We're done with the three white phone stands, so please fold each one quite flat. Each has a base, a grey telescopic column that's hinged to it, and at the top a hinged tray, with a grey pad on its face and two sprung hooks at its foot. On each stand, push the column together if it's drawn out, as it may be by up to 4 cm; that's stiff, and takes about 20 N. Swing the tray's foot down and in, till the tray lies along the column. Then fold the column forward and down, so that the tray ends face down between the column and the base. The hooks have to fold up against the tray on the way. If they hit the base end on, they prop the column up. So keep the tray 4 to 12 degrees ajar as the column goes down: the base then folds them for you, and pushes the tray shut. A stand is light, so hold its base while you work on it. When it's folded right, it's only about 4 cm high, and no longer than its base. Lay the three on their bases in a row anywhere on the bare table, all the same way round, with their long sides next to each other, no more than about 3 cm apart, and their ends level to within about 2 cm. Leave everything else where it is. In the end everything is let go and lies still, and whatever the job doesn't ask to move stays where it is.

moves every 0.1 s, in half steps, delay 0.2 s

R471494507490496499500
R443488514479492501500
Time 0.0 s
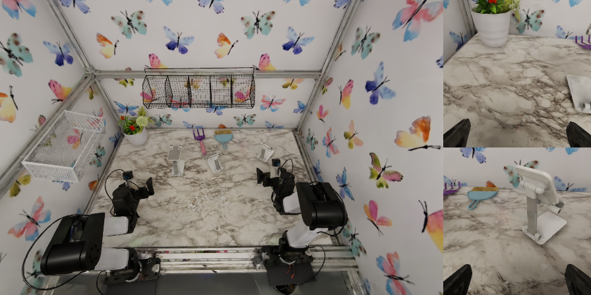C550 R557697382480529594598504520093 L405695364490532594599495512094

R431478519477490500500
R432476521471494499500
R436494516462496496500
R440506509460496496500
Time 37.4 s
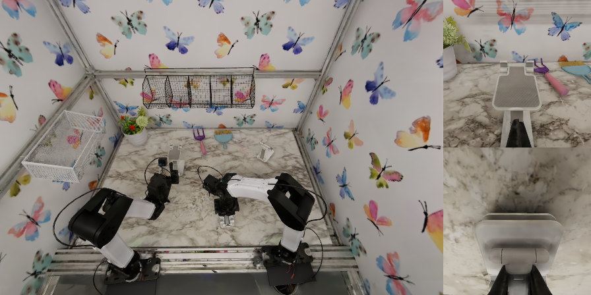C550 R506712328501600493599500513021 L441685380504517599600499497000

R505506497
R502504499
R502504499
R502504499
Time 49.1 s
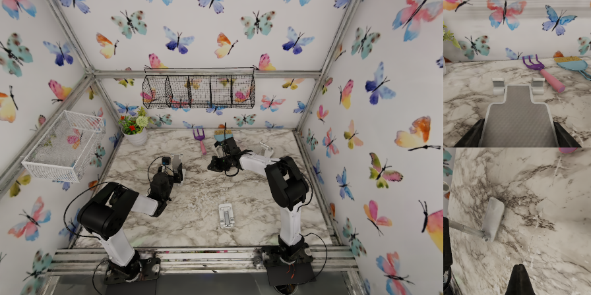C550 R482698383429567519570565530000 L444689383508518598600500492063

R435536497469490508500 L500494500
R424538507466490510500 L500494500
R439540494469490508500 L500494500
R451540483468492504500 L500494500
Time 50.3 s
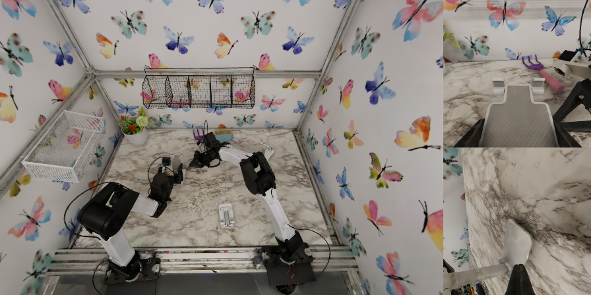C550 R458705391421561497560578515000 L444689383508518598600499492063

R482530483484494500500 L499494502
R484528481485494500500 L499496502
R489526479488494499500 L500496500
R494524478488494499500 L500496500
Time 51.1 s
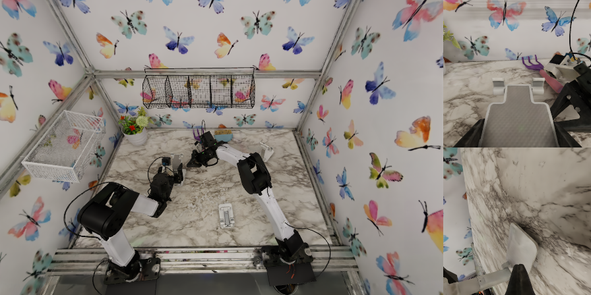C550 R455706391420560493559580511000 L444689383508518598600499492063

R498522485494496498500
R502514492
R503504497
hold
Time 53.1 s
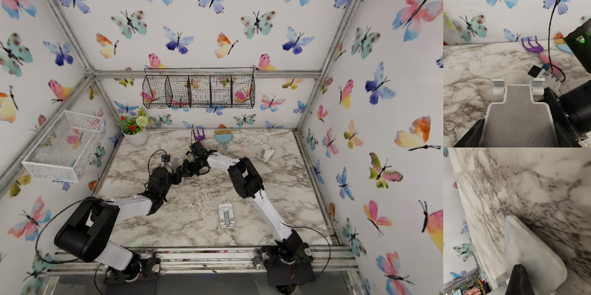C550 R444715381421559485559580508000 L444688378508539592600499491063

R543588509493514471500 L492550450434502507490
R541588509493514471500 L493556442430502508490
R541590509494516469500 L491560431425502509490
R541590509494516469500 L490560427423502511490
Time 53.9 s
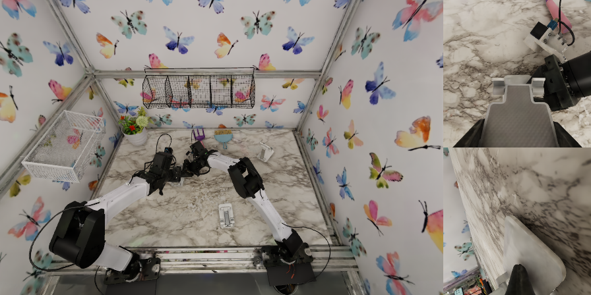C550 R444715381421559484558581508000 L444690373505576564600500493063

R541588509494516469500 L488546427419504510490
R541590509494516469500 L489542423417504507490
R541590509494516469500 L488538418417502507490
R541590509494516469500 L488536414416502507490
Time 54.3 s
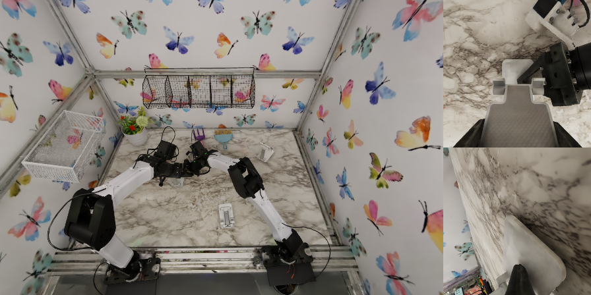C550 R444715381421559484558581508000 L444691373502590544600501493063

R541588509494516469500 L487532408414500506490
R541590509494516469500 L488528404412500506490
R541590509494516469500 L488526406425500503490
R541590509494516469500 L489524410439500503490
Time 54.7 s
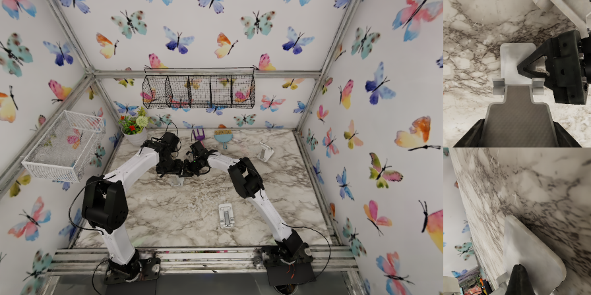C550 R444715381421559484558581508000 L444692372500598521600501493063

R541590509494516469500 L488522412450500501490
R541590509494516469500 L490522414454500502490
R541590509494516469500 L490522419456500503490
R541590509494516469500 L490522419456500503490
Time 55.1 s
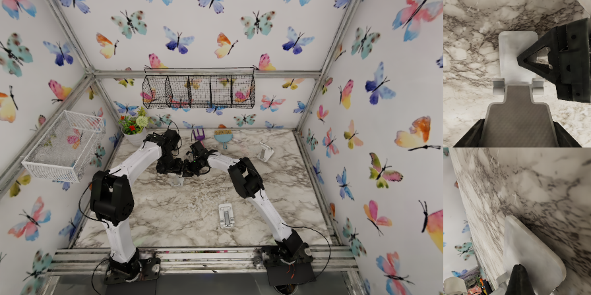C550 R444715381421559484558581507000 L444692371500599512600501494063

R541590509494516469500 L489520423458500501490
R541588509494516469500 L490520427462500502490
R541588509494516469500 L490518435466500503490
R541588509494516469500 L490516444470500504490
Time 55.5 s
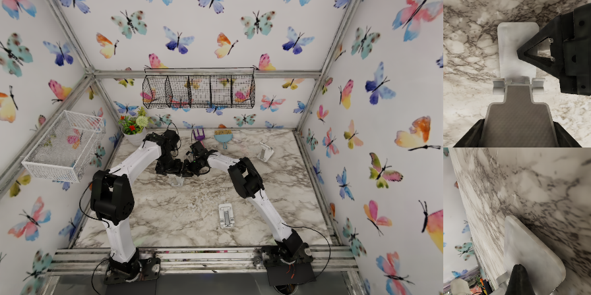C550 R444715381421559484558581507000 L443692368501600507600499494063

R541588509496514470500 L492516446472500505490
R541588509496514470500 L492516446474500504490
R541588509496514470500 L491516448474500504490
R541588509496514470500 L491514448474500504490
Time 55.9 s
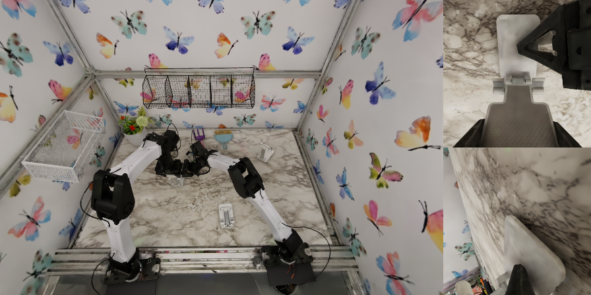C550 R444715381421559484558581507000 L443693368501600504600499494063

R541588509496514470500 L481532462480500511490
R541588509496514470500 L472550474487500517490
R541588509496514470500 L469562475485500517490
R541588509496514470500 L469572477485500517490
R541588509496514470500 L470576480483500518490
R541588511496516470500 L469582475481500518490
R541588509496516470500 L469588475480500520490
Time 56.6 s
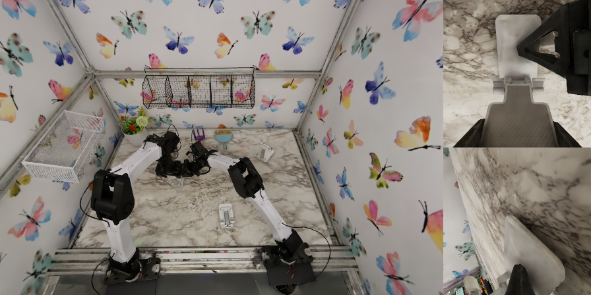C550 R444715381420558484558581507000 L443695368501600505600499494063

R541588509496514470500 L470590473480500520490
R541588509496516470500 L468590471478500519490
R541588509496516470500 L466594470478500519490
R541588509496516468500 L468592473478500519490
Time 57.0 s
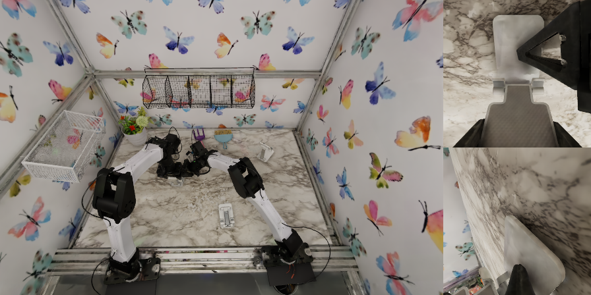C550 R444715381420558484558581507000 L443699368501600505600499494063

R541588509496514468500 L468592471478500519490
R541588509496514468500 L472576474481500518490
R541586511496514468500 L475558477485500517490
R541586511496514470500 L478542480488502515490
R541586511496514470500 L481526485493502513490
R541586511496514468500 L480530482492502514490
R541586511496514470500 L478530482492500514490
R541586511496514470500 L478530482492500514490
R541586511496514470500 L478532482492500514490
R541586511496514470500 L478530482492500514490
R541586511496514470500 L478530482492500514490
R541586511496514470500 L478532482492500514490
R541586511496514470500 L478532482492500514490
R541586511496514470500 L478524482492500514523
R541586511496514468500 L478516482492500514523
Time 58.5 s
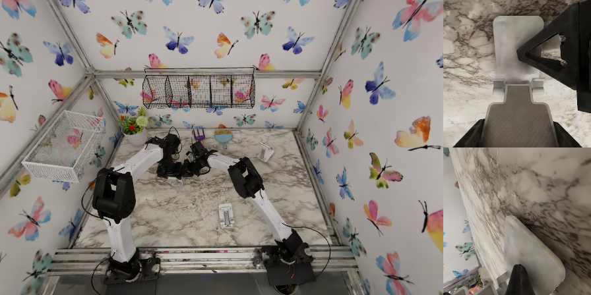C550 R444715381420558484558581507000 L443699368501600505600499494063

R541586511496514470500 L479502484492500514517
R541586511496514470500 L482472504503502511500
R541586511496514470500 L484462512510502511500
R541586511496514470500 L487460519512502509500
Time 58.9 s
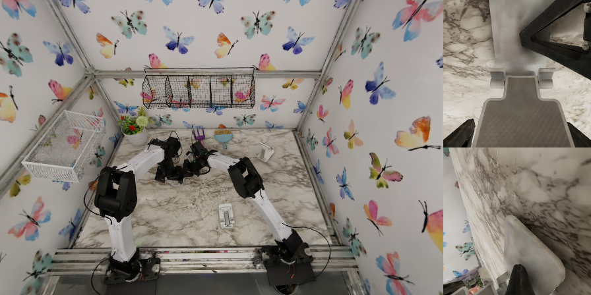C550 R444715381420558484558581507000 L442702364499600496600501494085

R541586511496514470500 L487468517529502508500
R541586511496514470500 L489472518546502506500
R541586511496514470500 L493472519561502504500
R541586511496514470500 L499460535574502501500
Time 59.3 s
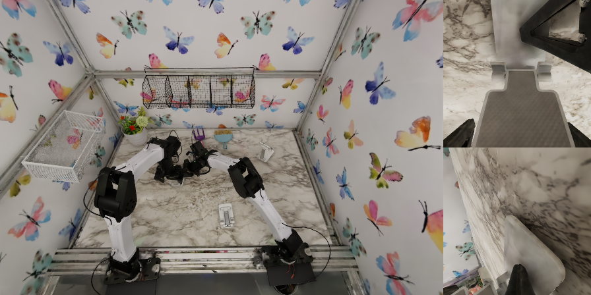C550 R444715381420558484558581507000 L442701362499600496600501493085

R541586511496514470500 L501456552582500501500
R541586511496514470500 L499458560585496500500
R541586511496514470500 L498458562585492498500
R541586511496514468500 L498454564586490496500
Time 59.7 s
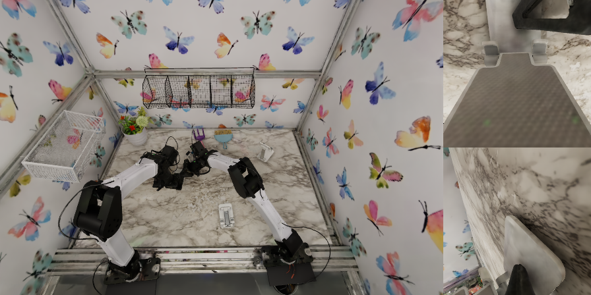C550 R444715381420558484558581507000 L443702357503599515599499490085

R541586511496514470500 L499448566586490494500
R541586511496514470500 L501444566589490492500
R541586511496516470500 L500444564590490495500
R541586511496514470500 L498444562590488495500
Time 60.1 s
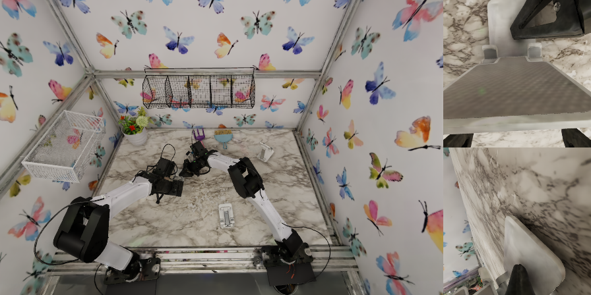C550 R444715381420558484558581507000 L443704356506593537599498489085

R541586511496514470500 L498440564592488495500
R541586511496514470500 L495434565593486493500
R541586511496514470500 L495426565595486492500
R541586511496514470500 L495418565596484490500
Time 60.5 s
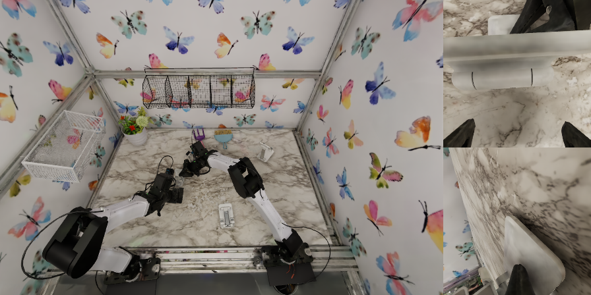C550 R444715381420558484558581507000 L443709356509578561599498487085

R541586511496514470500 L496418569587484490500
R541586511496514470500 L496414571579484490500
R541586511496514470500 L494404571573484488500
R541586511496514470500 L493404564569484489500
